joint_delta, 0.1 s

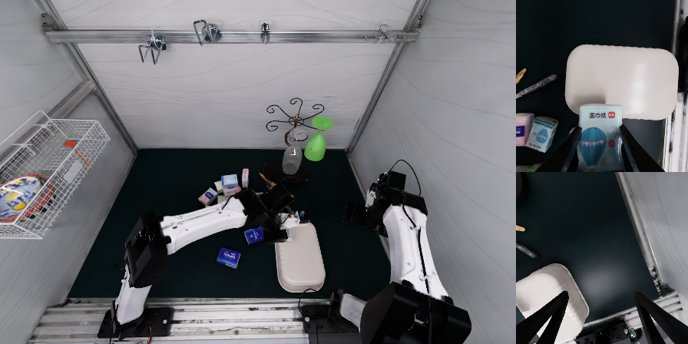R joints -24 72 63 -63 -1 0, 243 -410 166, 26 -11 -96, -41 -91 -1, 89. L joints -60 122 105 -49 11 24, 233 -149 119, 3 -44 -90, -100 -8 0, 42. Camera -55 -60 793, 64 -1 -77, -2 -100 0

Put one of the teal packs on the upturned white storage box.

L467474474560525489495
